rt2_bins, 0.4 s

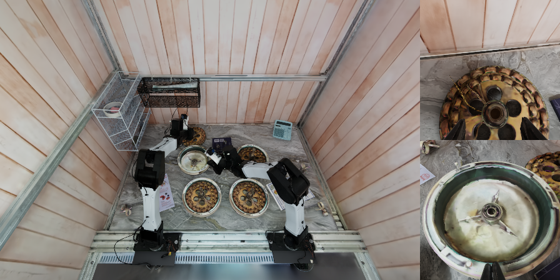R 379 65 76, 39 75 -53, 88 -47 0, 0. L 594 191 111, 78 -25 -57, -22 -97 13, 49. Camera -138 49 907, 64 1 -77, 0 -100 -2

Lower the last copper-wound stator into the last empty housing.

0 129 128 124 128 128 128 255 134 126 121 128 128 128 114
